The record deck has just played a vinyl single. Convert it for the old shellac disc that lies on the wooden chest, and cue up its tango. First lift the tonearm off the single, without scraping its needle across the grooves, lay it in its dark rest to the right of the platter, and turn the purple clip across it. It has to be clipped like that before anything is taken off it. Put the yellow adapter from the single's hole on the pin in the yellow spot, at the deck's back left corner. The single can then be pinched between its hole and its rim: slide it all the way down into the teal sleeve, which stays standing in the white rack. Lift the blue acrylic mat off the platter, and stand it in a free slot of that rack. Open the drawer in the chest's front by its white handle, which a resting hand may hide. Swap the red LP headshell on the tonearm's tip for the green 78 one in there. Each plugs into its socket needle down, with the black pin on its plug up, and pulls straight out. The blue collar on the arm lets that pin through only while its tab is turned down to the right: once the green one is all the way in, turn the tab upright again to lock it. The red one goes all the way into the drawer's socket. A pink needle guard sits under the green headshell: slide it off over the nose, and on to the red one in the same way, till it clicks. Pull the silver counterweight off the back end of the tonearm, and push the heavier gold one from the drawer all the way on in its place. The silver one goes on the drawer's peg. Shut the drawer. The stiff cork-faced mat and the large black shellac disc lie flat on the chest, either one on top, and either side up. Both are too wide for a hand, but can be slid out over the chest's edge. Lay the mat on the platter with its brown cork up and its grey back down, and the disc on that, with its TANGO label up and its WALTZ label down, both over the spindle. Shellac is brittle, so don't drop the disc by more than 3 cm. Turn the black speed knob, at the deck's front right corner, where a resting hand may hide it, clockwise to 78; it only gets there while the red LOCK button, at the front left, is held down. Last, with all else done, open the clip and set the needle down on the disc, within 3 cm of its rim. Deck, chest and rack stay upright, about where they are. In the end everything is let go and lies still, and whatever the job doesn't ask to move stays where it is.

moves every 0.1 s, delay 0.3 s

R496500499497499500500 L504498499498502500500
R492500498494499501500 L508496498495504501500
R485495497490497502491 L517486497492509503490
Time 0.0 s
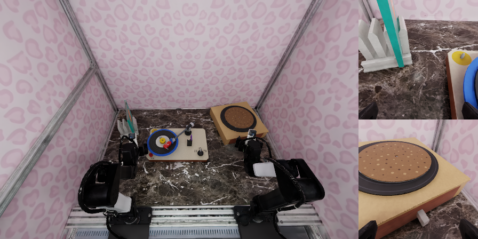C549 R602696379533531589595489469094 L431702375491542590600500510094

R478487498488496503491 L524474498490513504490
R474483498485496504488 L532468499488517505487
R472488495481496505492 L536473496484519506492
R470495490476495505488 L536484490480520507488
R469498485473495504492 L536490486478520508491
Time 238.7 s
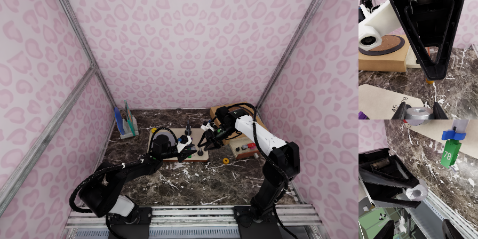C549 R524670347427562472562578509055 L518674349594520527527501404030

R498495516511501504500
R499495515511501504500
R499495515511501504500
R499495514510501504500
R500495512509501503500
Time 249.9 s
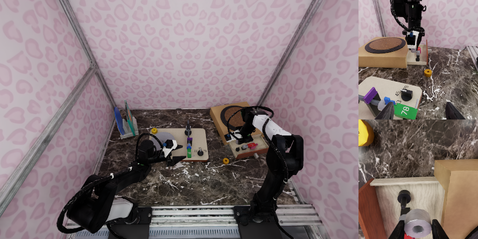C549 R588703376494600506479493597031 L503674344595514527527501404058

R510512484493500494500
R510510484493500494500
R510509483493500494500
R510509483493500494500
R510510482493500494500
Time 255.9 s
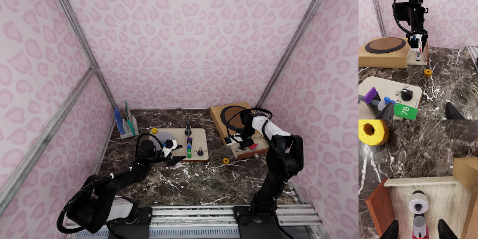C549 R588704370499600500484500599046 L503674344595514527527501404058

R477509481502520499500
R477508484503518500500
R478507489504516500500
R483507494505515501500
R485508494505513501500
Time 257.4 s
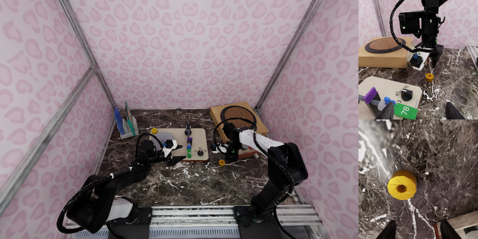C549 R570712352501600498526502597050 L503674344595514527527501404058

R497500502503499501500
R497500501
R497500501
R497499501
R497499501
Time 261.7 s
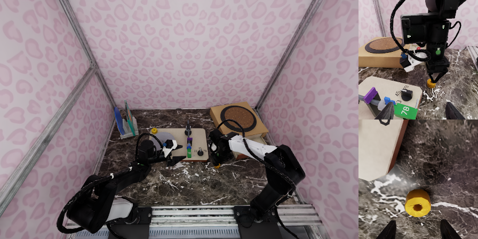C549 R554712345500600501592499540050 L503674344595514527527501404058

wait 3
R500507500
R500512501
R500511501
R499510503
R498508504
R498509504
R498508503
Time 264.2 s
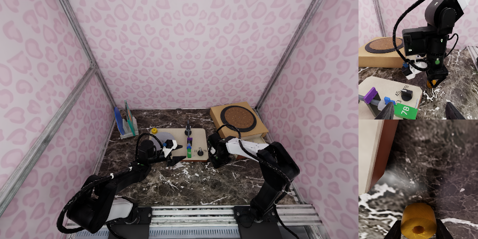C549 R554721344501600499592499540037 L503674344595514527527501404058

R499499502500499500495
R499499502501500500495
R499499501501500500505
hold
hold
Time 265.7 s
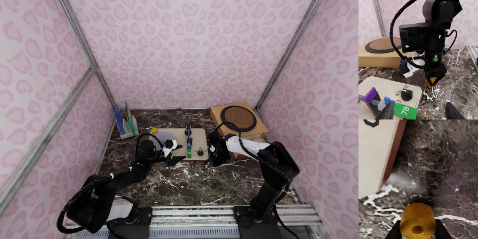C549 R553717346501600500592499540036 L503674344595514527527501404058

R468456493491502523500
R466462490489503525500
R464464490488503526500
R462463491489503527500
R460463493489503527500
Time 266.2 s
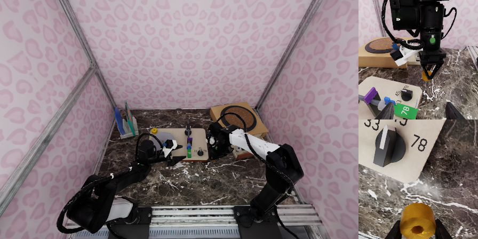C549 R545702348484599496591516538036 L503674344595514527527501404058

R459464494488503528500
R459464495488503528500
R459464496488503529500
R459462496488503529500
R459461498489502529500
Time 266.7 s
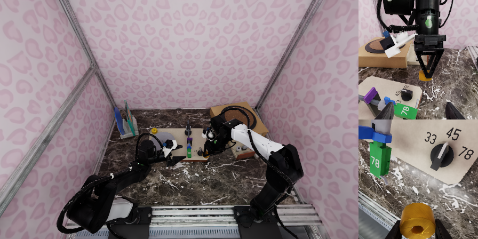C549 R533691348457589487584545531036 L503674344595514527527501404058

R459461501491502529500
R466466501493502524500
R473472501495502520500
R481477501497500515500
R485481500498499512500
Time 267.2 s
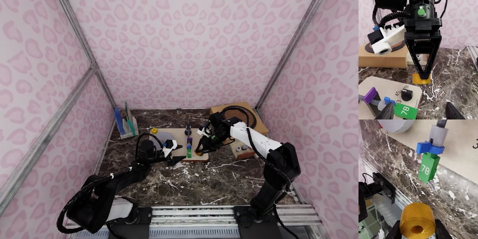C549 R521682348435573480571568520036 L503674344595514527527501404058

R489484498499498509500
R490485499500498509500
R490485499500498508500
R490485499500498508500
R492487499501498507500
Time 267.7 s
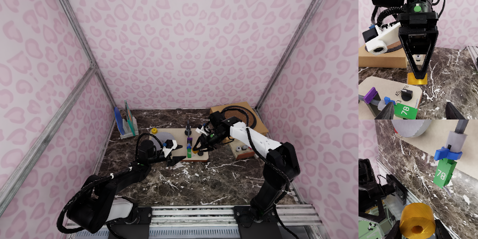C549 R518680348429567479566574515036 L503674344595514527527501404058

R494491498500499506500
R496494498500499503500
R498497498
R500498498
hold
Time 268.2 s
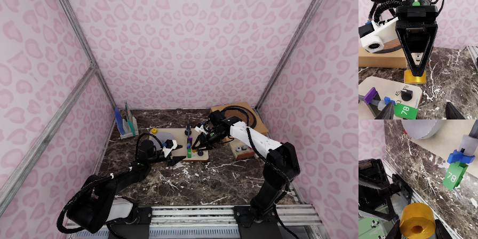C549 R516677349425563479561578516036 L503674344595514527527501404058

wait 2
L504500504
L509501507
L517501511500499500500
L523498515
L520491514503499498500
L518489514503498498500
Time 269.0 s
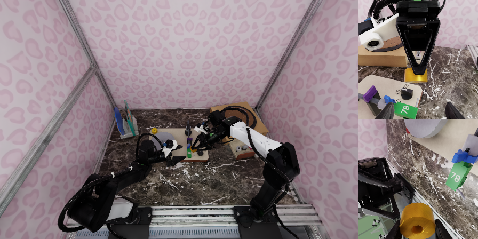C549 R515676348424562478560579516036 L504676344595515527527499404058

L516490511503498497500
L514491509503499498500
L513492508503499498500
L513491509503499497500
L514491508503500497500
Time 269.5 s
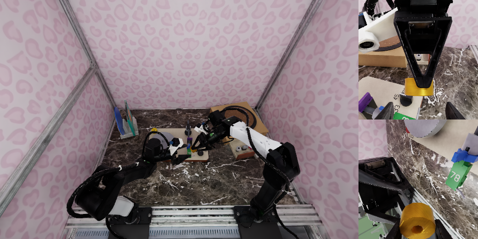C549 R516676348425562478560579515036 L510677347595517527528498404058

L512492507503500497500
L512491507503500498500
L513490506503500497500
L514491506503501497500
L511492506502500498500
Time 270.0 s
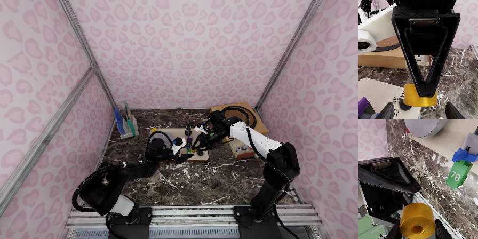C549 R516676348424562478560579515036 L513678348595517527528498404058

L508492505503500498500
L506491505503500498500
L505492504502500498500
L505492504503500498492
L505492504503500498492
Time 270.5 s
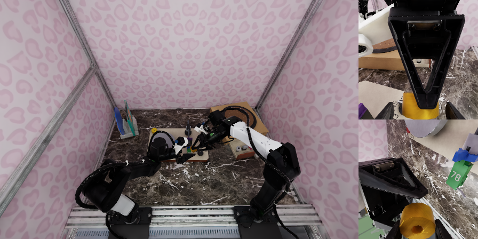C549 R516676348424562478560579516036 L515678349595516527528498404058

L505493503502500498484
L503495502501500498484
L501497501501500499484
L500498501501500499484
L499498502501500499484
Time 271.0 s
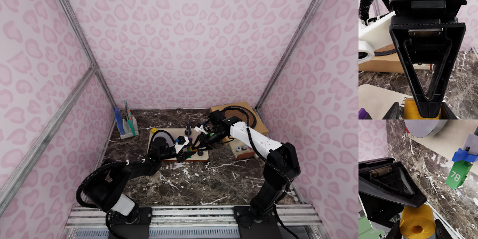C549 R516676348425562478560578516036 L516677350595515527527500404042

L500498502501500499492
L500497501501500500492
L500497500501500500492
L500497500
L500497500
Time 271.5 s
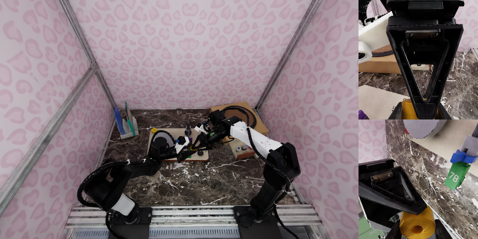C549 R516676348425563479561578516036 L517677349595514527527500404036

L500498500
L500498501
L500498500
L500498500
L500498500
L500498501
L500498500
L500498500
R499501498
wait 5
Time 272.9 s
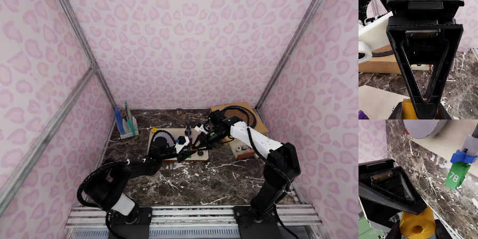C549 R516676348425562479560578516036 L517676350595515527527500404036

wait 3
R499501499500500500518
R499501499500500500518
R500502501500500500511
R504504505
R504505506501502497500
R504505506501502497500
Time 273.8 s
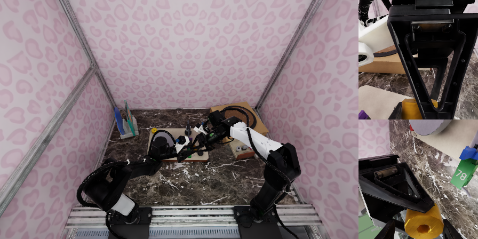C549 R515675347423560477558580516053 L517676350595515527528500404036

R503505505501502497500
R503505505501502497500
R503504504
R502504503
R502502502
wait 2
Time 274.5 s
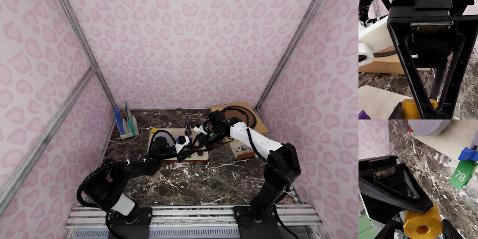C549 R515676347424561478559579517053 L517676350595515527528500404036

hold
hold
R505496500499499500500 L498501503498498500490
R511492501498499500500 L497503508496495501490
R523485504499499499500 L494504517492490502490
R531480506502499499500 L491505527488485504490
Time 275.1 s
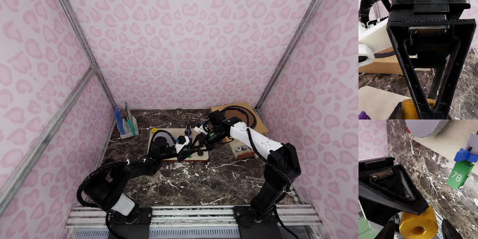C549 R515676348425562479560578516053 L517676350595514527528500404036

R525484503 L491505526489486504490
R528498497504499496495 L491506527488485504490
R533508495508500493495 L490509527487485505490
R537512494511501490495 L490511528486484505490
R542514496513502489491 L490510531486483505490
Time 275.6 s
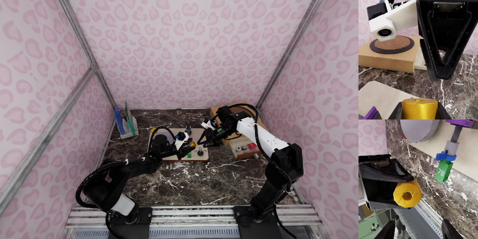C549 R525672352425564482562577515052 L516675355592517535536495407036

R542515499515502489492 L490512532485482505490
R539516500515502489500 L491514531485483506490
R539517501516502489494 L491518533485482506490
R539516503516502489495 L490522534484481507490
R538516503516502489500 L490525532484482507490
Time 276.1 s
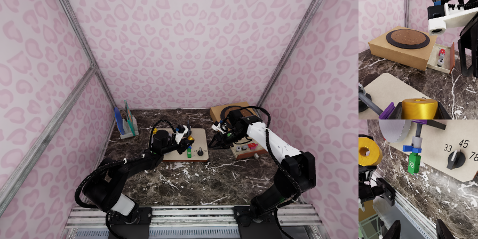C549 R540677350432573493571567519040 L514674364585524547551486415036

R539516504516502489493 L490524532484481507490
R540516504516502489495 L490523533485481507490
R538515505516502489500 L491522532486482507490
R539515506516501488492 L491522532486481507490
R539516506517501488495 L491523532486481507490
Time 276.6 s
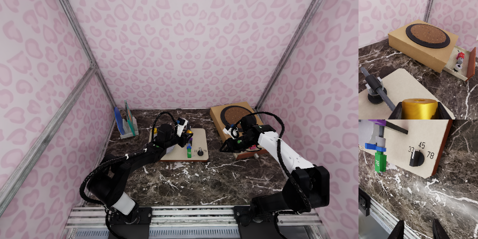C549 R556684350443581510581554524031 L512675375574533558566479428036

R538515506516501488495 L491523531487481507490
R539515506516501488492 L491523532487481507490
R540513508517501488495 L491523532488480508490
R538513508516501488500 L492522530488481508490
R538513508516501488493 L491522530489481508490
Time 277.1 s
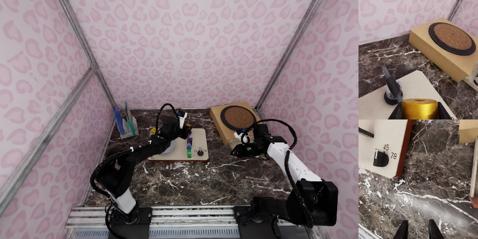C549 R572691350455585527589539525021 L511676387560543568580475445036

R539513509517501487495 L491524531488480509490
R539512508517501488500 L491524530489481509490
R540511509517501487496 L490525531489480509490
R541510510518501486495 L489525530489480509490
R539509511517500486500 L489525529490480510490
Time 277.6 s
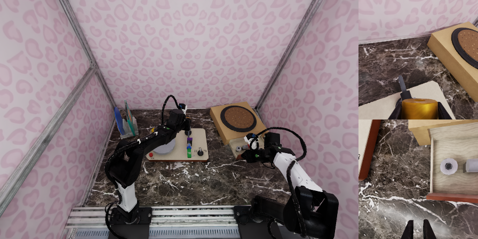C549 R588698350468584543594524524011 L511677400544551574590475464036

R533517512515500487496 L490526532490479510490
R528523515514499489500 L490528535489478511490
R519520514511498492500 L490528526490482510490
R511513517508498494500 L489541516490486510490
R505504521508497495500 L489554507489489510490
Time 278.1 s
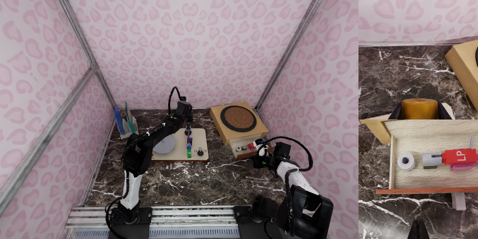C549 R603706350482580557598508520000 L511678415526557578596478485036

R501501526507498496505 L493556505489492510490
R497502528504498497500 L495554501490494509490
R494500537503499498500 L495545497492496509490
R495495547503501498500 L497535495494496508490
R500490541505502498500 L497527496495496507490
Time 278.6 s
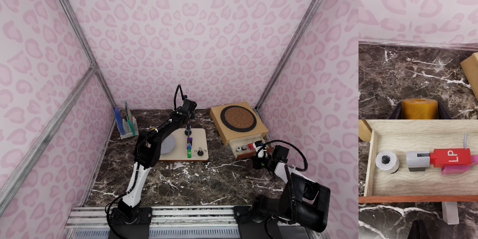C549 R606713354485578561598502521000 L512687424514563577598481497036

R500488544506503498500 L497527496495496507490
R499488546506503498500 L496528496495496507490
R498489545506502498500 L494527496495496507490
R498488544507502498500 L493525497495496507490
R499489539506502499500 L493522497496496506490
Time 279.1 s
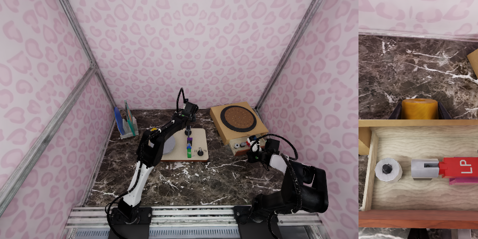C549 R602715365484580558597503523000 L513694423513566574599483497036

R498489538506501499500 L492521497496496506490
R499489536506501499500 L492519497496496506490
R500489528506501499500 L492519497496496506490
R500489525506501499500 L492519497496496506490
R500489524506501498500 L493518496496497506490
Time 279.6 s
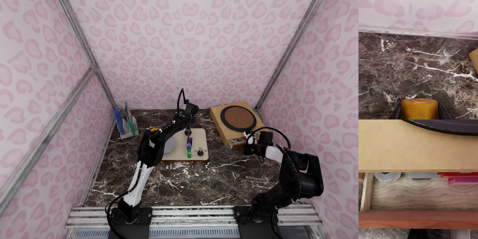C549 R600715375484580558597503522000 L514695423513566574599484498036

R499490526506500498500 L495513496497498505490
R499490525506500499500 L497506498498499503490
R499489524506500499500
R499489524506500499500 L500497501
R498489524506500499500
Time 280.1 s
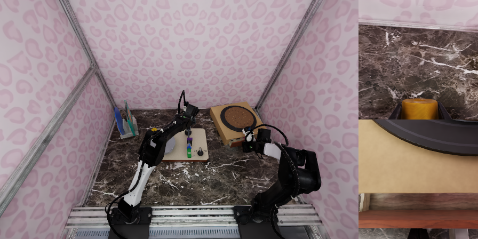C549 R600715380485580559598502522000 L512701422507570572599489501036

R499490521506500499500
R499490518506500499500
R499490517506500499500
R499490517506500499500
R499490517506500499500
